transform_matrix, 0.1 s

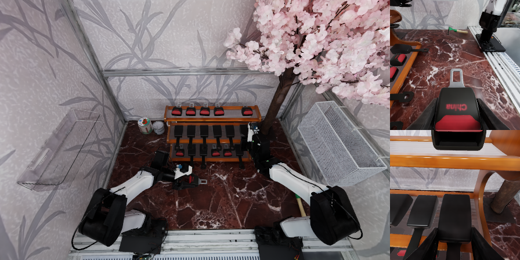R 418 -178 208, 93 10 -36, 11 -99 1, 46. L 191 91 133, -2 -93 -37, -100 1 4, 51. Camera -125 51 905, 63 5 -77, 6 -100 -1
right matrix: 0.361 0.106 0.926 0.418 0.048 -0.994 0.095 -0.178 0.931 0.010 -0.364 0.208; gripper: 0.046
left matrix: 0.034 -0.999 -0.023 0.191 -0.373 0.008 -0.928 0.091 0.927 0.040 -0.372 0.133; gripper: 0.051

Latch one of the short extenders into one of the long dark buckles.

right matrix: 0.359 0.388 0.849 0.361 0.146 -0.922 0.359 -0.157 0.922 -0.005 -0.387 0.235; gripper: 0.000
left matrix: 0.016 -1.000 -0.003 0.196 -0.367 -0.004 -0.930 0.089 0.930 0.016 -0.367 0.139; gripper: 0.009
